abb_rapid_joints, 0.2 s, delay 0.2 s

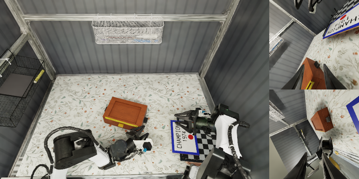R joints -30 73 55 -77 -68 17, 236 -257 218, 42 83 -37, -50 -13 -85, 40. L joints -69 116 35 76 -23 50, 227 -105 109, 70 -71 -7, -48 -40 -78, 50. Camera -122 -49 882, 63 -1 -77, -2 -100 0
T_ROB_R: MoveAbsJ [-30.3,73.2,54.7,-76.6,-67.9,17.1], vmax, fine, tool0;
T_ROB_R: g_MoveTo 39.8;
T_ROB_L: MoveAbsJ [-68.8,115.6,35.4,76.4,-23.3,50.1], vmax, fine, tool0;
T_ROB_L: g_MoveTo 49.6;

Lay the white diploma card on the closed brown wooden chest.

T_ROB_R: MoveAbsJ [-29.9,73.0,54.6,-73.5,-73.0,21.5], vmax, fine, tool0;
T_ROB_R: g_MoveTo 40.0;
T_ROB_L: MoveAbsJ [-66.3,122.6,42.8,81.0,-6.2,69.3], vmax, fine, tool0;
T_ROB_L: g_MoveTo 50.4;
